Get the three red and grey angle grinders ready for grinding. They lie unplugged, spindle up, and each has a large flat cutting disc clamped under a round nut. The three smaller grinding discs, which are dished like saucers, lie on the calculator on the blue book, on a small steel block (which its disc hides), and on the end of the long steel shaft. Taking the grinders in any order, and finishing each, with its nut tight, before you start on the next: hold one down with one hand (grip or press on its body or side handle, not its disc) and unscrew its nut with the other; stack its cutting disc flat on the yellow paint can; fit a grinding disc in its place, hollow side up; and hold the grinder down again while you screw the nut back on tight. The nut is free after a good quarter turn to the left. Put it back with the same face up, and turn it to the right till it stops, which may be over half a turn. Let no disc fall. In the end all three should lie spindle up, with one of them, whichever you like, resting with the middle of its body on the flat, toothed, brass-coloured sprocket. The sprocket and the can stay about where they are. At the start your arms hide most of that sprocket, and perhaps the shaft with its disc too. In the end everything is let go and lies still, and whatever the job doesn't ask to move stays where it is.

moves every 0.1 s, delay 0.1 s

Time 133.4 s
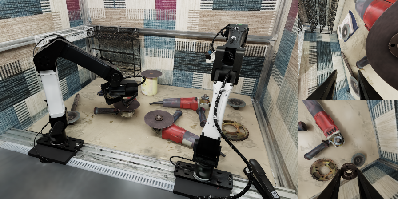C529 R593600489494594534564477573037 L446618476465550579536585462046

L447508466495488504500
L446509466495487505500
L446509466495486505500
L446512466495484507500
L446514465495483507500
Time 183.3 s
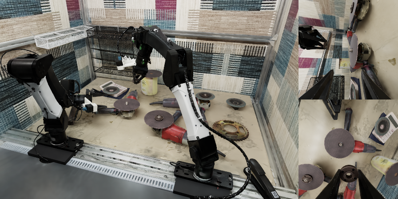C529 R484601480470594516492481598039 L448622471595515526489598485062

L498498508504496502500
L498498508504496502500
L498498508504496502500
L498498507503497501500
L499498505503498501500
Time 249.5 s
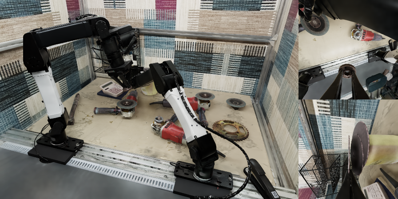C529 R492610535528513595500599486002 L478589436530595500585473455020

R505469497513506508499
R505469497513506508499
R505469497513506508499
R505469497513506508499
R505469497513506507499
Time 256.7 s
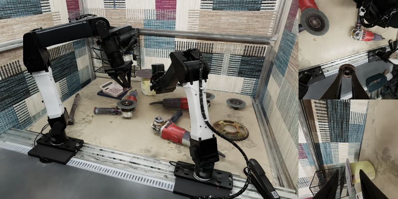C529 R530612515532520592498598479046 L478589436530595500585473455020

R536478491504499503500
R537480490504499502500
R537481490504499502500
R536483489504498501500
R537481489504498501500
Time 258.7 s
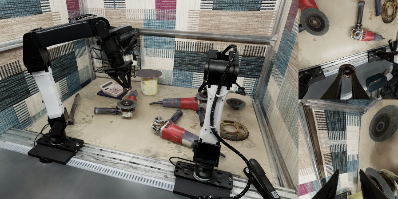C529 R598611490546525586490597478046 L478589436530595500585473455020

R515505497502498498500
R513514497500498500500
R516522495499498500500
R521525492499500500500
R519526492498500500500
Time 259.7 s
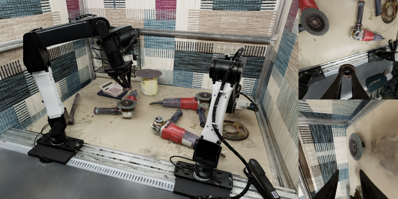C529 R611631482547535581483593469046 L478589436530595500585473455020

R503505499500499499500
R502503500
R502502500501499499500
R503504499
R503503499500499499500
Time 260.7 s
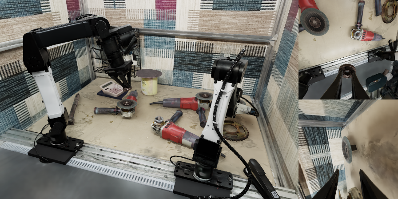C529 R611637480547539579481592466046 L478589436530595500585473455020

R504495505
R504494505
R504494505
R504494505
R503496504
R502498502
hold
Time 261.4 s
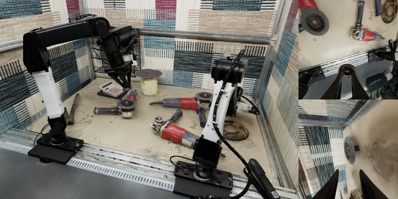C529 R612635482548537579483593467046 L478589436530595500585473455020

hold
hold
hold
R504510504499500501500
R508520508498500502500
R510523509497501502500
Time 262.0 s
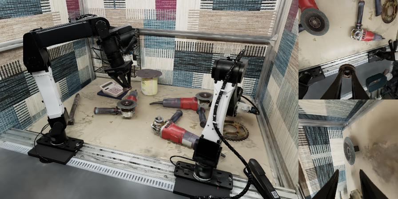C529 R613638483548539579482592465046 L478589436530595500585473455020

R510520508
R507507505
R505500503
R503497500
R502496500
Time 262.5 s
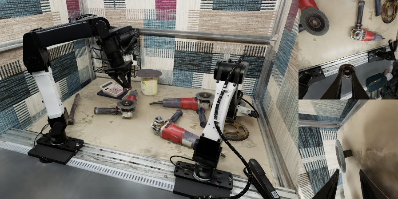C529 R615644485547542577480591463046 L478589436530595500585473455020

R502496500
R502497500
R501496500
R500497501
R503501506500500500500
R506505511498500501500
R509506515499500501500
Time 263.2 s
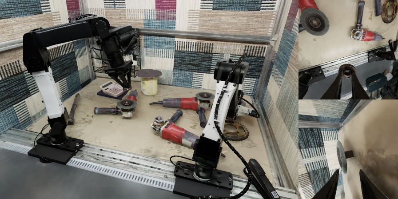C529 R617643487548540578481592465046 L478589436530595500585473455020

R509508515499500501500
R504511508498500501484
R501511503497500502484
R499505501498500501476
R500499502500500500484
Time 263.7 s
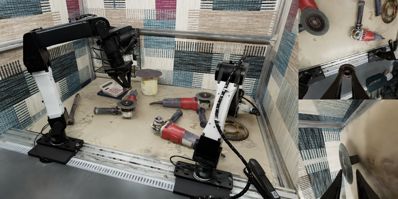C529 R620643491548539578482592466024 L478589436530595500585473455020

R498494498500500500476
R495489494499500500484
R494487493499500500490
R493486492500500500491
R493493491498500501493
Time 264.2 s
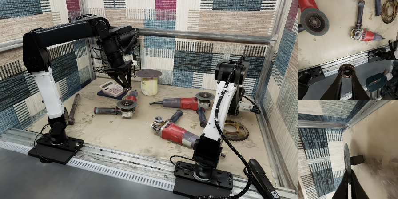C529 R620639491549536579483593468008 L478589436530595500585473455020

R494495492498500501493
R495488494500500500493
R495482494501500499493
R490478496502496499493
R485473499502493499493
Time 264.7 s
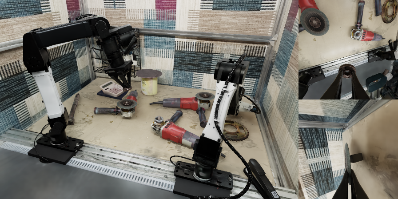C529 R619638489549537579483593467008 L478589436530595500585473455020

R481465501502487499493
R479460502502482500493
R477453499502478499493
R475449497502475499493
R469449494502473498493
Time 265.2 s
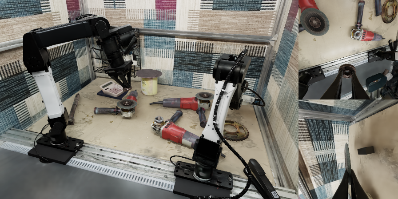C529 R615625489536535586489594466008 L478589436530595500585473455020

R463450493501471498493
R458456491500470497493
R455462489499469497493
R452469486499469498493
R450474484498469498493
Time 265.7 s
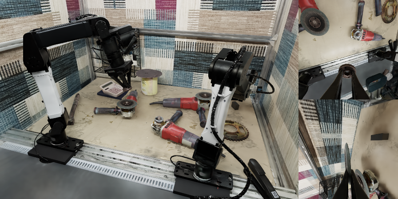C529 R604612485509535593503594465008 L478589436530595500585473455020

R448478482498469499493
R447479481499469498493
R447481479500469498493
R447484478500469499493
R446486477501469499493
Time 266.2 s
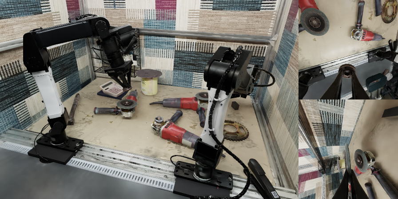C529 R589608479480538590517592464008 L478589436530595500585473455020

R445487477502469500493
R445489476503469500493
R444489476503470501493
R444489476504471502493
R442488476504471503493
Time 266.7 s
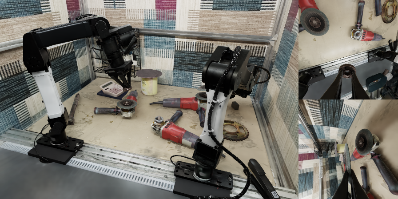C529 R576608473456540581530591471008 L478589436530595500585473455020

R442486475504472504493
R444485474504473504493
R445484471504475505493
R445483469503475507493
R445481468503476508493
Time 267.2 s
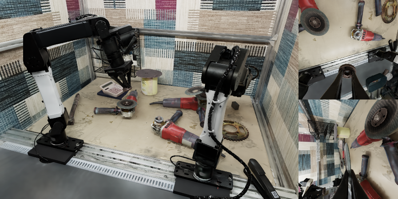C529 R560609466437540566539590482008 L478589436530595500585473455020

R445479467502477509493
R446479466502478509493
R447478464501479510493
R450478464501479510493
R451478464500479510493
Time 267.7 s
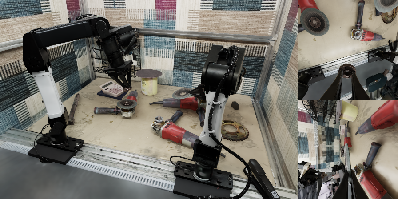C529 R545607458423540549543590494008 L478589436530595500585473455020

R453480464499479510493
R455483464497479510493
R459488465496479509493
R462493467494479508493
R466499469494478507493
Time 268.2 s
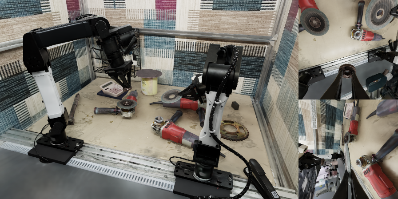C529 R532606450413540528544589509008 L478589436530595500585473455020

R470503470495478505493
R474508473495478504493
R478510475494479503493
R482505478494484504493
R485503481493488505493
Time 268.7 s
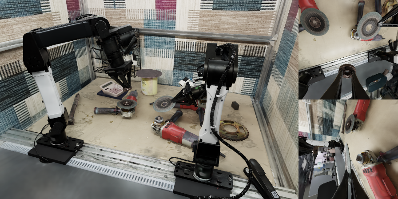C529 R525613445410543505542587524008 L478589436530595500585473455020

R487500483492491505493
R488500485490493506493
R489499486489494506493
R489496485488495506493
R490495487489497506493
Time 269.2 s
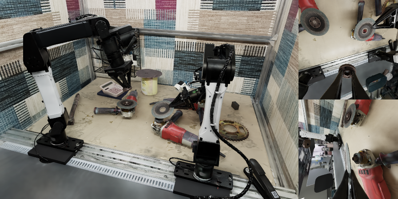C529 R524618445410543497541586531008 L478589436530595500585473455020

R490494488489498507493
R490495490489499508493
R490493490488499507493
R490490489488500507493
R491487489489501507493
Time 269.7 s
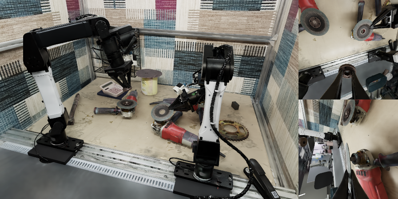C529 R523620445410543494539586532008 L478589436530595500585473455020

R491487488489501507493
R491487488489501506493
R491487488488501506493
R492487488488501506493
R493488489489502506493
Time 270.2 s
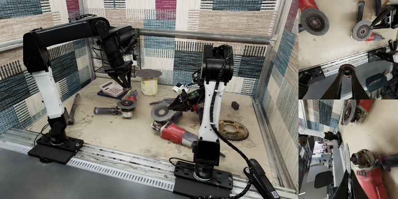C529 R522620444409542493538587531008 L478589436530595500585473455020

R495490491490502505493
R496492493492502504493
R497495494494501503493
R499498496496500501493
R500500497
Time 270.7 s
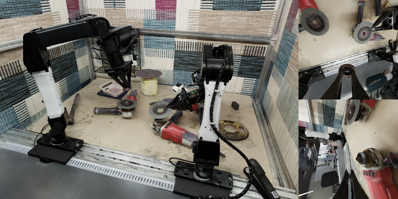C529 R521617443407537492534591524008 L478589436530595500585473455020

R500502498
R500502499
R500502500
R501502500
R501502500
R501502500
hold
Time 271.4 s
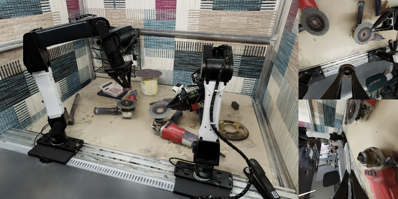C529 R521616442407537491534591523008 L478589436530595500585473455020

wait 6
R501509502
R500517505499500500493
R500522505497499500493
R499523504495499501493
R498513500495499501493
R497503497496499501493
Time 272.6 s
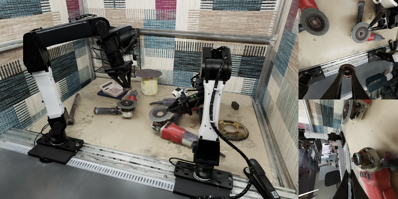C529 R521624444407535489533593518008 L478589436530595500585473455020

R498498497
R498497497
R498497497
R499497497
R499497498
R498497498
R499501499
R499505501
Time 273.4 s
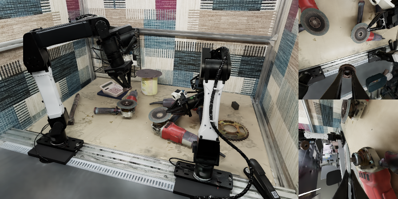C529 R521624443407535488533593517008 L478589436530595500585473455020

R500508502
R500509503
R500509503
R500510503500500500493
R501509503
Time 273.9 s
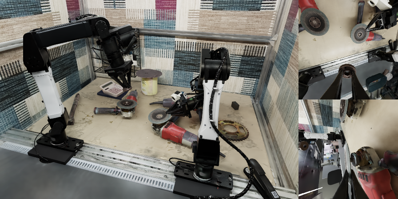C529 R521625443407534487532594515008 L478589436530595500585473455020

R500508501498500501493
R500506500496500501493
R500504500497500501493
R500502500
hold
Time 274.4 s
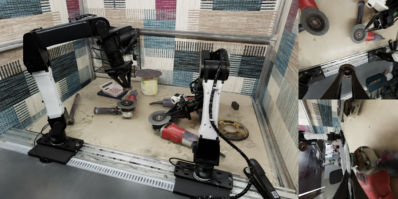C529 R520628443407533486531594511008 L478589436530595500585473455020

hold
hold
R500500500499500500531 L506502502500495500490
R500500500499500500531 L512504504499491500490
R501500501500500500524 L517506506499487500490
R501501502 L521505508500484499490
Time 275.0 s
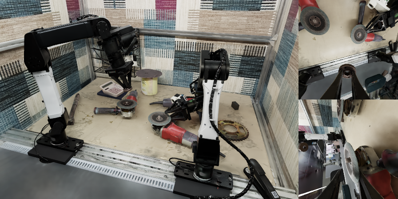C529 R520627443406532485531595509037 L480590437528596500588474460020

R503501503501501499500 L530507509500481499490
R506501503501502499500 L537510509500478499490
R512502502500505500500 L542516509499475500490
R516502500499507500500 L542520509499474501490
R523498501500509499500 L538521509499473501490
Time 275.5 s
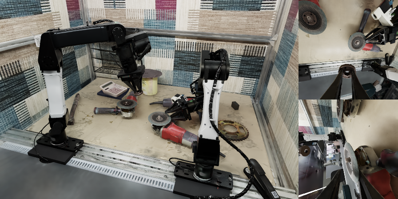C529 R522628444406532488531595508038 L492597439524597504596477483020

R526494501502510499500 L535521509499472501490
R527491499506508496500 L532523508499472501490
R528489497510506494500 L530524507498472502490
R526493489515501490538 L527527507498472503490
R523499483517496487538 L524528507498473505490
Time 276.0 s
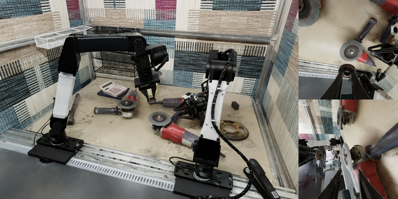C529 R533625445406535502535593510055 L505608441518598507597481514020

R523505477519493483521 L519529508499476506490
R525508475521491480500 L515528509500478506490
R528510475523491479500 L506520508500483506490
R530511475523491478500 L499511508499486505490
R529513473522490478500 L495500503499491502490
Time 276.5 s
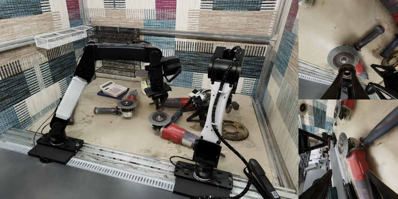C529 R542626437414551505550581532076 L513618444512599508592486537020

R528513472521490477500 L492494497498494501490
R526513471521490477500 L492495497498496501490
R526514471520490477500 L492495498499498501490
R525514472519490477500 L492495498
R525514473518489477500 L492495498
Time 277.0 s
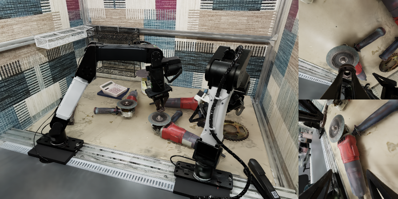C529 R550628426427568513563557553076 L513618444512599508590486540021

R524513475517490477500 L492495498
R522511477515492478500 L492495498
R518510482512494482500 L492495498
R515509485510496484500 L493495499
R513509488508497486500 L496495499
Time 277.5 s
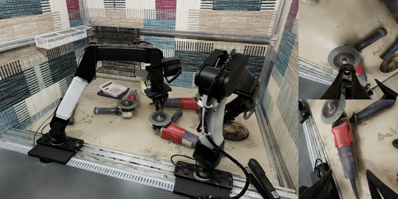C529 R557630418442578521568533565076 L511618443510599508590487541021

R512508489506498488500 L498497499
R511507491505499489500
R511505492505500490500
R510504492505501490500
R507505495502499493500
